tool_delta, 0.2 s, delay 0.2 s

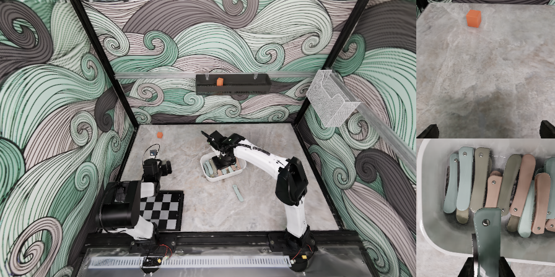R 62 754 451, -9 98 19, 90 0 44, 22. L -278 813 502, -10 52 85, 99 -1 12, 93. Camera 876, -1 76 64, 100 1 0

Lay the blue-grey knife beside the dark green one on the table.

R501500495501501500478
